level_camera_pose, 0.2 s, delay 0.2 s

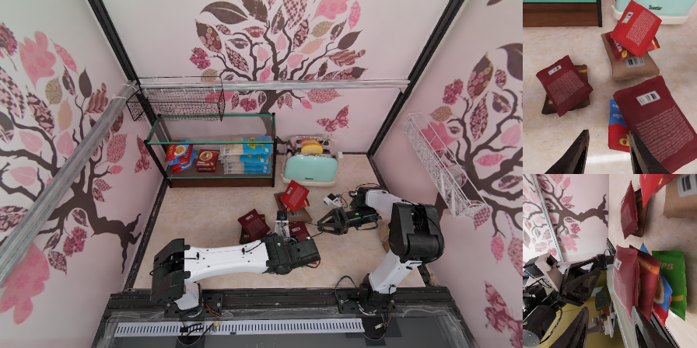R 215 723 349, -96 23 -14, 23 97 2, 47. L 62 719 300, 6 73 68, 100 -3 -6, 42. Camera 883, -1 77 64, 100 1 0
R554681337404523486523597502047 L516680325506573568600497494042

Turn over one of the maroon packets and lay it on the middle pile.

L516681323502575567600500498042
